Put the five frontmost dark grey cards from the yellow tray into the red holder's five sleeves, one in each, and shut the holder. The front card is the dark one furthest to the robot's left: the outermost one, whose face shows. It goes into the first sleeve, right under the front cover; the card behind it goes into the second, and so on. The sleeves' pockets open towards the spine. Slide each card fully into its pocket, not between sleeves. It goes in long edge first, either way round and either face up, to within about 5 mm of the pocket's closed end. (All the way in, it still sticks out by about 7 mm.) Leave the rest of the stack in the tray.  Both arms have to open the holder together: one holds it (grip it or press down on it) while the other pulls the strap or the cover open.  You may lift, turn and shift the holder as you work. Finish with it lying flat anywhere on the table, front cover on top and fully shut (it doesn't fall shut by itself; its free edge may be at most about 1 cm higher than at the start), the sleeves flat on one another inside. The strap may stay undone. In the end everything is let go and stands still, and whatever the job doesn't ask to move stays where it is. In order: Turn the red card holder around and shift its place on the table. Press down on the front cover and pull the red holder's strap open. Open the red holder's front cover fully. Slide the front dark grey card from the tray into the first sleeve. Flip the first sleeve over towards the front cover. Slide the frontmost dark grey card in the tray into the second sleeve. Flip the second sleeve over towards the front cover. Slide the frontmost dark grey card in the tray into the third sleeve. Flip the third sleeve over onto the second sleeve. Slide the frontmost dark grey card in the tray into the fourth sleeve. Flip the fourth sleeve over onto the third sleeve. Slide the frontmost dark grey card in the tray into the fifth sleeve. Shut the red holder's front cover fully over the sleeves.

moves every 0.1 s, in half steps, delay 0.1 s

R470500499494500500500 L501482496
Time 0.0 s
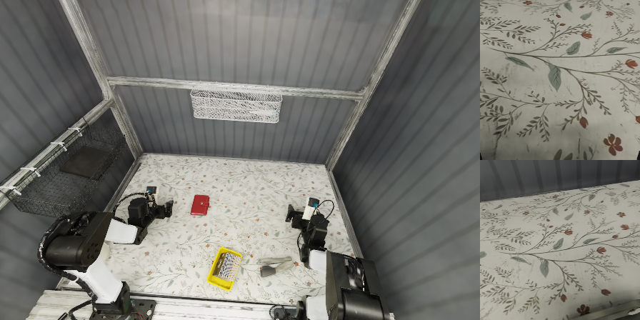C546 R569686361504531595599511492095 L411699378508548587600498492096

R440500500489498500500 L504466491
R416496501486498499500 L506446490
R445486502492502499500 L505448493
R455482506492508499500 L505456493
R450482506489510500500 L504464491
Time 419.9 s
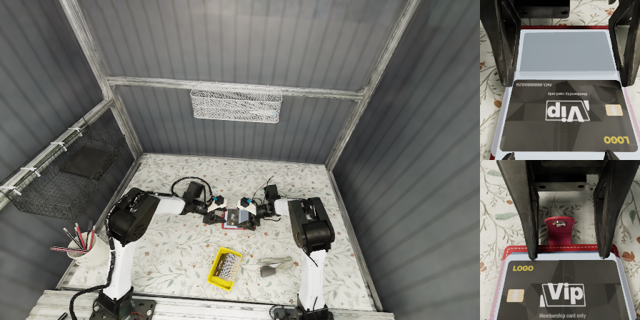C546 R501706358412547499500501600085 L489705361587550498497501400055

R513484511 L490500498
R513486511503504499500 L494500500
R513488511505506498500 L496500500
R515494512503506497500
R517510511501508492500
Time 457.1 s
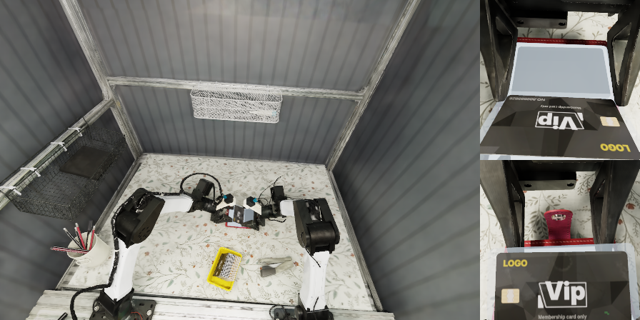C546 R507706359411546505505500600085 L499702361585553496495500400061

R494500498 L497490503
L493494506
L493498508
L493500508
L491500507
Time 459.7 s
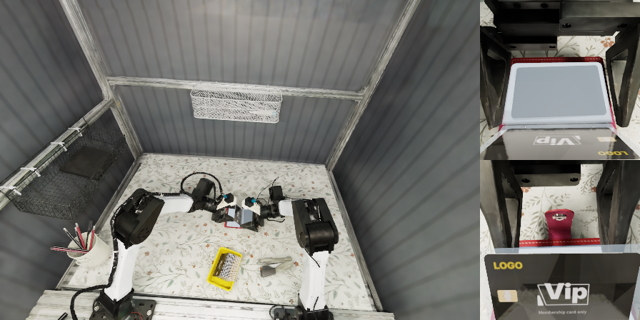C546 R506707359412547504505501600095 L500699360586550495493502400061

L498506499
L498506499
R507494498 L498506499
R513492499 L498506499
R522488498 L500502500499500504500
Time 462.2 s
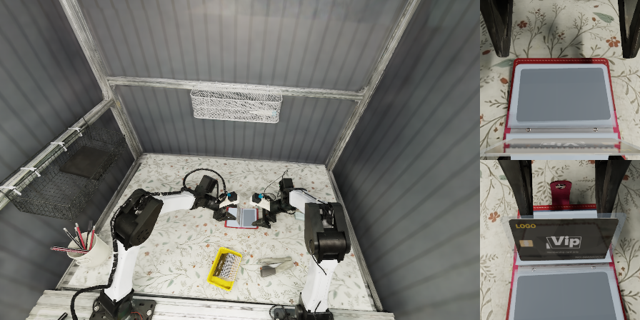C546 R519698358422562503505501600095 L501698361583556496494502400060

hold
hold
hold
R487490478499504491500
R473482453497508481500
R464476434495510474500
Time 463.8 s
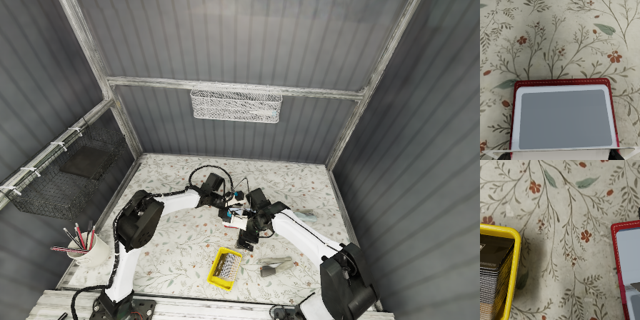C546 R503687327453588505516503599095 L508693361580560498493506400060

R481532439491522473500 L514534497491494518500
R484528448494518478500 L509534499490494513500
R481528445494518476500 L513540499490496515500
R481528443493522474500 L515548495489496517500
R483524455495518479500 L512546496490496515500
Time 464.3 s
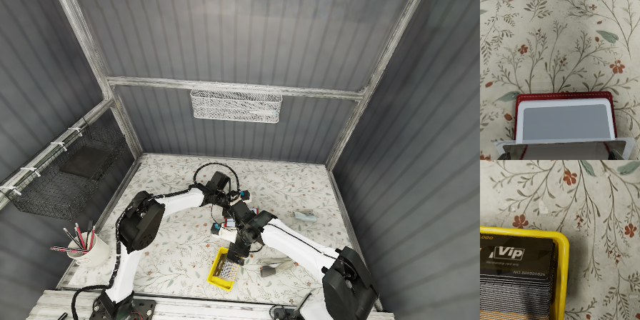C546 R498689316466594504523504597095 L511692360577564499493507401060

R479524451494518476500 L511548494490496515500
R474524451495520474500 L510550495490496515500
R474522462497516480500 L506548500491496512500
R485520477499514487500 L510550497491496512500
R500518500499514491500 L510550497490496513500
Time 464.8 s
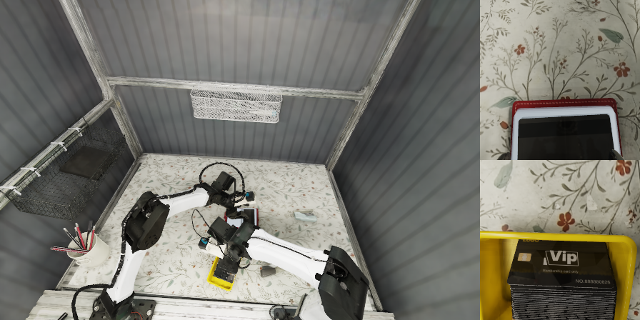C546 R493690304478597503528504596095 L514694360574568499493507401060

R502516507500510494500 L498540499490496509500
R497514507500506496500 L483528500490496505500
R495514507 L464522499488496502500
R495514507 L455516495489498500500
R495512507 L447506498492498493500
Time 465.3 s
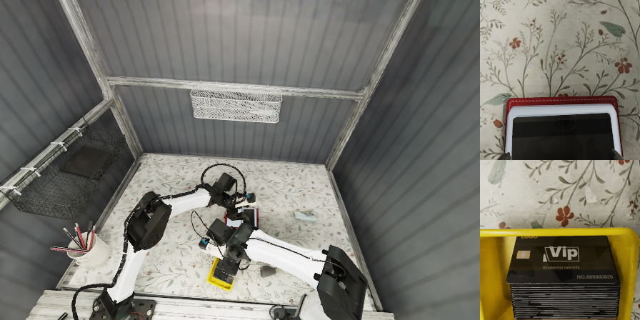C546 R494691304481598503532503595095 L513697360571570499493505400060

R493506506 L452490501495500485500
R494502504 L464484499498502482500
R494500504 L476486501501504481500
R497498503 L481490499500506483500
L484494498500506485500
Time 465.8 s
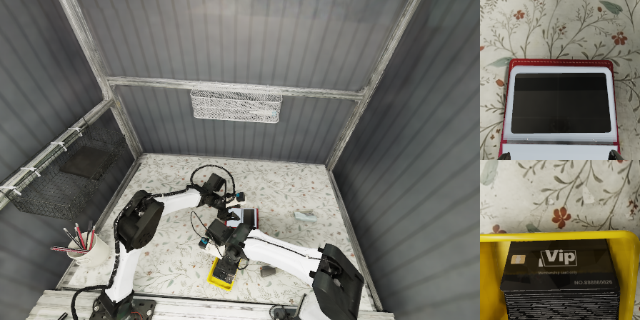C546 R493692305482598504533503594095 L504697360574567498496502400060

L484494498499504487500
L484492498499504487500
L484492498501504487500
L486492499501504487500
L491492496499504491500
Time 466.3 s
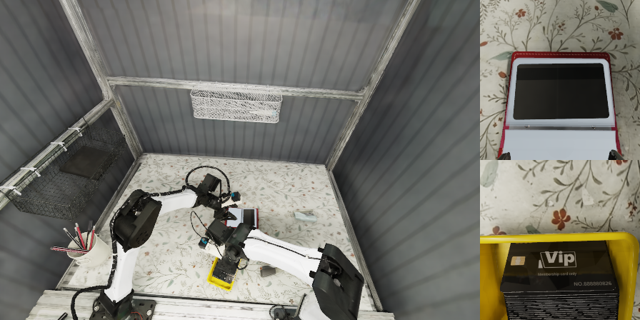C546 R493692305481598504533503594095 L501697360577564498496502400060

L497494497499504491500
L500494496498504493500
L500494496500502494500
L498496495500502496500
L497498497
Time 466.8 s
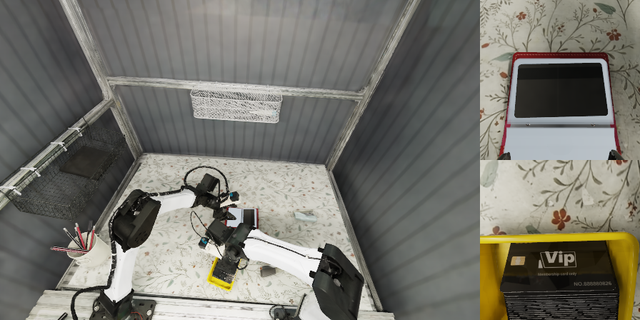C546 R493692305481598504533503594095 L500697360578562497495502400060

hold
hold
hold
hold
hold
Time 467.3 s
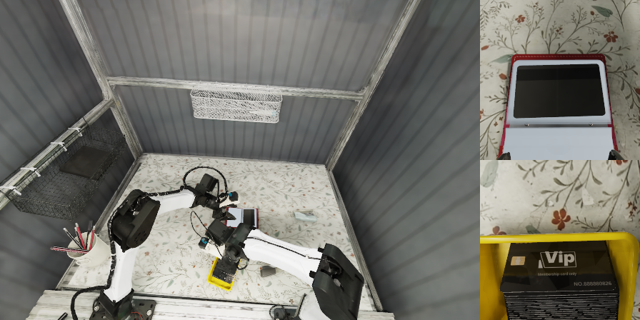C546 R493692305481598504533503594095 L500696360579561497494502400060

hold
R493506502
R487512501
R481518503
R479520505
R481516503
R482514502
R485514500
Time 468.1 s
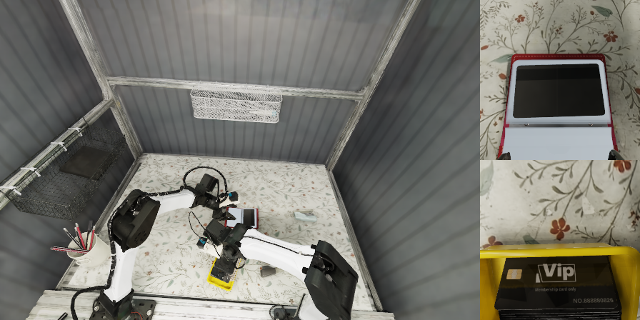C546 R491695306482598503533503594095 L500696360579561497494502400060

R486514499
R487518501
R487520501
R487518499
R490512498
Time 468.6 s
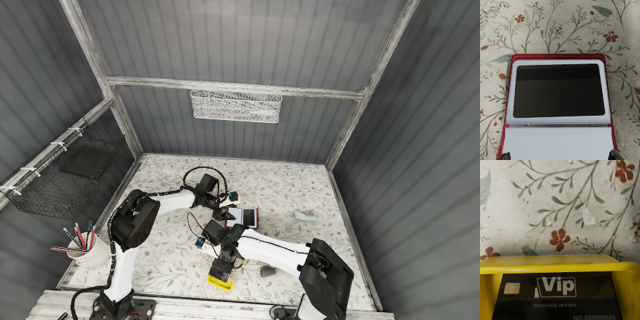C546 R489697306481598504533503595095 L500696360579561497494502400060

R493508497
R495506496
R495506496
R497506497
R497506497
R498504499
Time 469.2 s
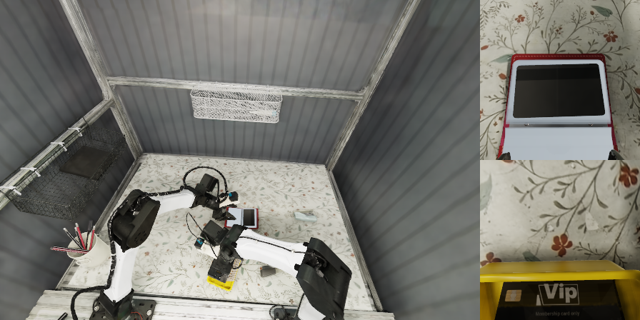C546 R488698306481598504532503595095 L500696360579561497494502400060

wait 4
R501500498
hold
R501502498
R501502496
hold
R503502497
R503502497
R503502497
R505502498
R503502497
R503502497
R504502500
R505502498
R503502499
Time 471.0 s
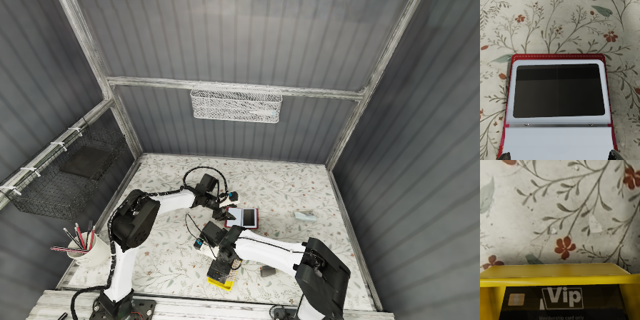C546 R488698306481598504533503594095 L500696360579561497494502400060

hold
hold
hold
R500498500502500501495
R500498500502500501495
R500498500502500501495
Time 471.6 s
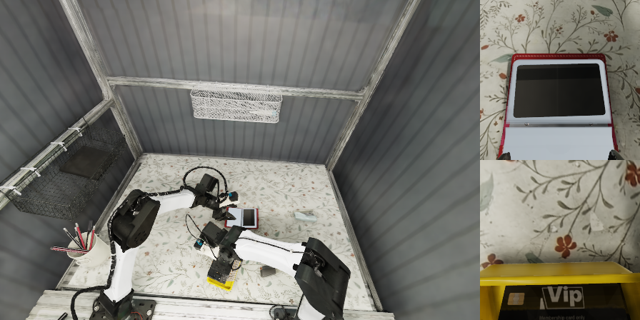C546 R488698305481598503533503594092 L500696360579561497494502400060

R500496500502500501495
R500496500502500501495
R500496500502500501495
R500496500499500502495
R500496500499500502495
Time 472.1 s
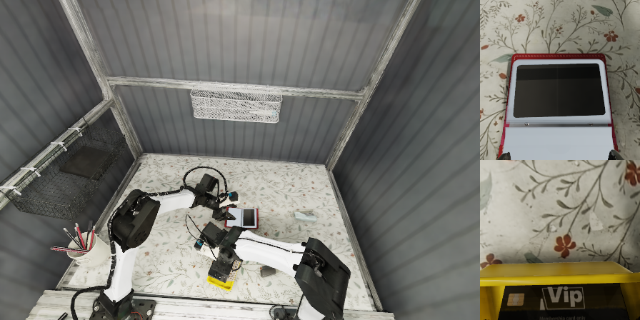C546 R488699306481598504533502594085 L500696360579561497494502400060

R500498500500500500495
R500498500500500500508
hold
hold
hold
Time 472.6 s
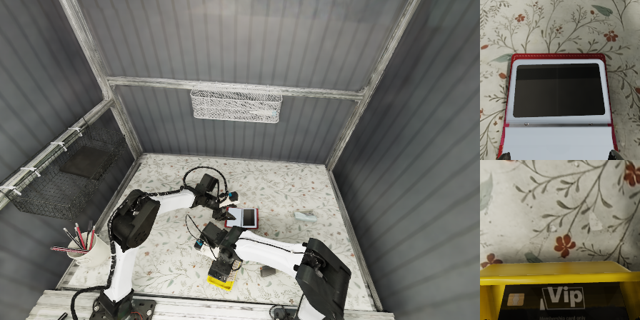C546 R488698305481598504533502594085 L500696360579561497494502400060

hold
R505486498
R512474496
R517462496
R519458495
R513470499
R506480502
R500490504
